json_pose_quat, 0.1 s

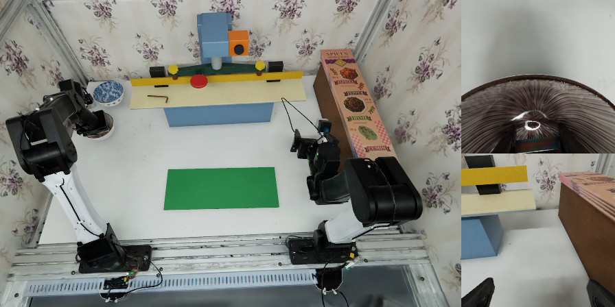R 357 -314 117, 97 -9 -21, -10 -99 -4, 90. L 464 435 32, 29 0 -96, 26 -96 8, 39. Camera -145 -25 840, 52 -2 -86, -4 -100 0
{"right": {"position": [0.357, -0.314, 0.117], "rotation": [0.015, 0.778, -0.050, 0.626], "gripper": 0.090}, "left": {"position": [0.464, 0.435, 0.032], "rotation": [0.023, 0.980, 0.138, 0.144], "gripper": 0.039}}

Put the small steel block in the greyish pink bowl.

{"left": {"position": [0.470, 0.440, 0.042], "rotation": [0.014, 0.977, 0.139, 0.162], "gripper": 0.028}}
